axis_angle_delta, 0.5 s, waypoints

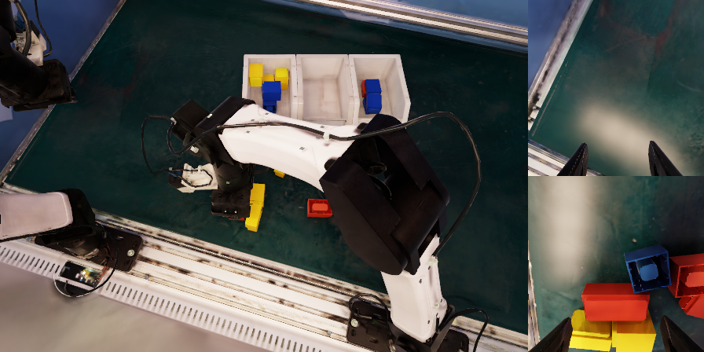R 159 54 49, 0 0 -100, 98 21 0, 75. L 215 428 151, 30 16 -94, 49 -87 1, 53. Camera -87 -78 699, 42 13 -90, 28 -96 -1

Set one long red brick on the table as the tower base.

right position: -0.1 0.3 -3.1; rotation: -0.62 -0.22 -0.76 0.7; gripper: 7.6
left rotation: 0.40 0.84 -0.37 0.1; gripper: 5.2
